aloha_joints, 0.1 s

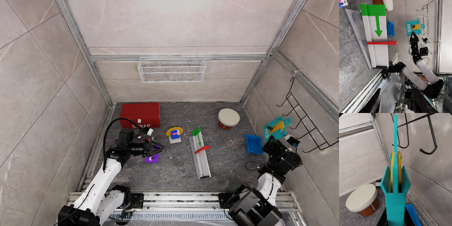R joints -52 50 18 27 -30 12, 257 -497 232, 93 -37 -8, -37 -89 -26, 17. L joints -11 55 38 -24 66 -40, 196 108 239, 12 -96 -26, -16 -27 95, 45. Camera -116 60 901, 64 0 -77, 0 -100 0
[-0.189, 0.968, 0.669, -0.412, 1.146, -0.705, 0.48, -0.903, 0.866, 0.316, 0.465, -0.530, 0.217, 0.18]

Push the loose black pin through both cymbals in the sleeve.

[-0.189, 0.968, 0.669, -0.412, 1.146, -0.705, 0.48, -0.907, 0.875, 0.306, 0.426, -0.497, 0.206, 0.00]
